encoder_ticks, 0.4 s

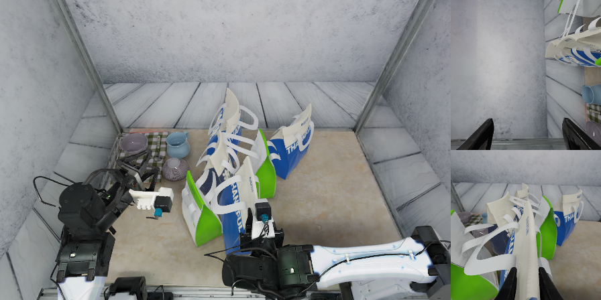R joints 90 80 61 -42 77 59, 168 -30 271, 98 9 -19, 9 -100 1, 24. L joints 3 33 46 -14 32 91, 240 233 383, 88 -48 0, 0 0 -100, 71. Camera -142 41 870, 66 1 -75, 1 -100 -1
3069,2953,2743,1571,2928,2718,24,2077,2426,2576,1886,2410,3078,71

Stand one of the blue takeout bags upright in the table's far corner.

3069,2936,2744,1541,2961,2680,0,2077,2426,2576,1886,2410,3078,70
